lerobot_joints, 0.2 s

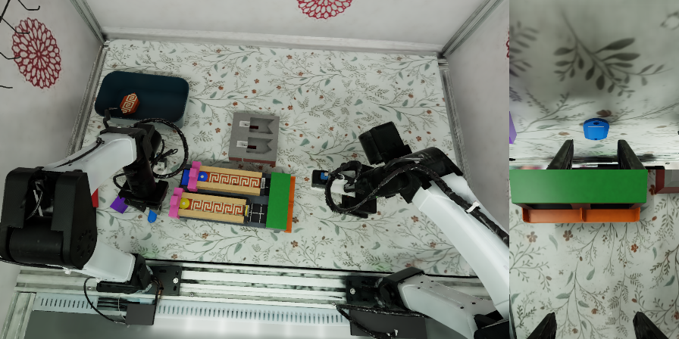R joints 22 78 59 -64 -18 -62, 210 -163 132, 3 33 -94, 100 -7 0, 67. L joints -1 98 51 -65 -2 4, 174 306 29, -38 4 -92, -12 -99 1, 37. Camera 25 37 800, 34 0 -94, 5 -100 2
{"right_j1.pos": 21.9, "right_j2.pos": 77.7, "right_j3.pos": 59.0, "right_j4.pos": -64.4, "right_j5.pos": -18.0, "right_j6.pos": -61.5, "right_grip.pos": 72, "left_j1.pos": -1.5, "left_j2.pos": 98.5, "left_j3.pos": 50.8, "left_j4.pos": -65.2, "left_j5.pos": -1.8, "left_j6.pos": 4.2, "left_grip.pos": 40}

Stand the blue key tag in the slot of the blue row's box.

{"right_j1.pos": 21.9, "right_j2.pos": 77.7, "right_j3.pos": 59.0, "right_j4.pos": -64.4, "right_j5.pos": -18.0, "right_j6.pos": -61.5, "right_grip.pos": 71, "left_j1.pos": -2.0, "left_j2.pos": 100.7, "left_j3.pos": 49.2, "left_j4.pos": -60.8, "left_j5.pos": -1.8, "left_j6.pos": 4.2, "left_grip.pos": 41}
